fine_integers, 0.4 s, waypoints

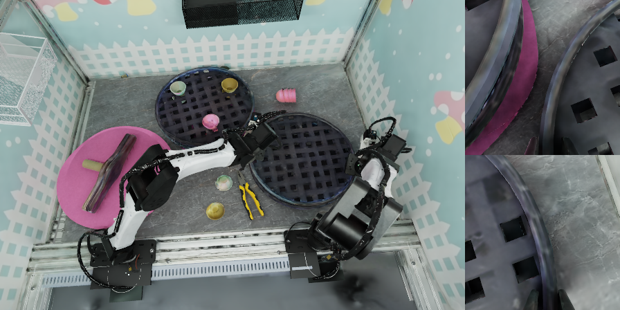R 227 -471 58, 46 -14 -88, -31 -95 -1, 17. L 334 -130 59, 60 -18 -78, -31 -95 -2, 18. Camera -139 -50 899, 46 -1 -89, -6 -100 -2
22691,-47055,5775,29408,-4645,7557,1737,33357,-12993,5896,28493,-4587,10076,1778

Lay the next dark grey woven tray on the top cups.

21752,-45997,8775,29377,-4678,7643,364,32419,-11935,8896,28503,-4544,10097,448
